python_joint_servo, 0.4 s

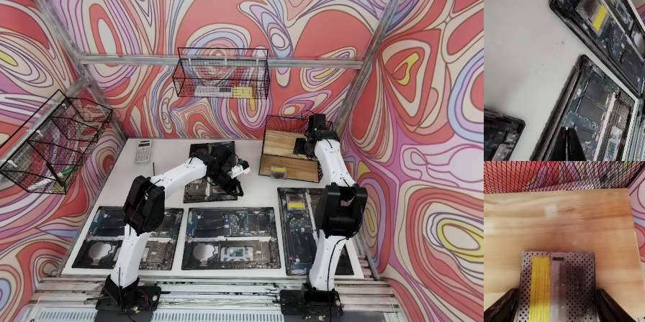R joints -3 119 113 -51 5 8, 527 -345 180, 55 -12 -83, -22 -98 0, 78. L joints -34 131 110 -52 39 11, 366 -61 87, -14 -65 -74, -72 -45 53, 0. Camera -85 -71 846, 64 1 -77, 2 -100 1
right.servo_j([-0.053, 2.072, 1.965, -0.885, 0.080, 0.140])
right.gripper.move(0.078)
left.servo_j([-0.590, 2.279, 1.916, -0.900, 0.673, 0.200])
left.gripper.move(0.000)

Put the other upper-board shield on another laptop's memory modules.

right.servo_j([-0.038, 2.018, 2.055, -1.029, 0.084, 0.146])
right.gripper.move(0.068)
